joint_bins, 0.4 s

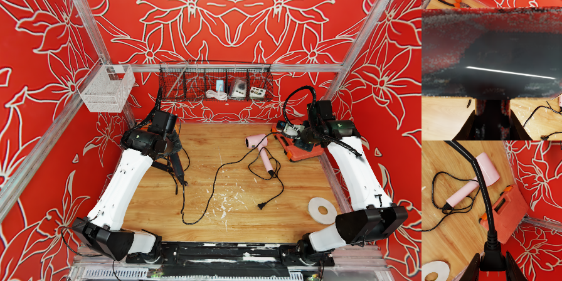R joints 7 86 98 -66 4 -62, 367 -276 300, 59 -1 -81, 74 -40 54, 27. L joints -19 77 92 -69 -11 -38, 314 230 305, 59 0 -80, 31 -92 23, 33. Camera -151 65 889, 65 1 -76, 1 -100 -1

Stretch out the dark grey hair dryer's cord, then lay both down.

116 128 131 126 121 118 0 143 126 130 126 136 140 0
